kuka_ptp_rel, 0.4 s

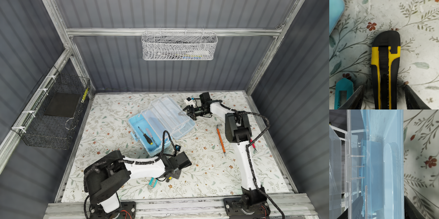R joints 10 150 118 -35 -71 15, 499 -49 50, -5 95 -30, 16 -29 -94, 53. L joints -64 95 49 -25 -16 -38, 186 30 17, 38 -14 -91, -40 -91 -2, 57. Camera -120 84 879, 63 -3 -77, -4 -100 1

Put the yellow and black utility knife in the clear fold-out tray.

R: GRIP(48.9)
L: PTP_REL {A1 -0.08, A2 -0.13, A3 0.01, A4 -0.33, A5 -0.10, A6 -0.20}
L: GRIP(54.0)
